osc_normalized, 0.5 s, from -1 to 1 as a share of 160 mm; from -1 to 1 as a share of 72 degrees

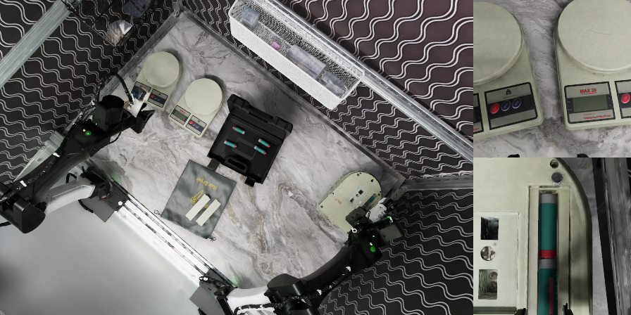R 537 -486 102, 49 -5 -87, -9 -100 0, 21. L 336 321 152, 70 1 -71, 1 -100 0, 35. Camera 309 -103 1096, 10 8 -99, 64 -77 0

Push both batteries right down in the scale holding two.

[-0.001, -0.003, -0.006, 0.001, 0.002, 0.000, 0.53, 0.000, 0.000, 0.000, 0.000, 0.000, 0.000, 0.25]
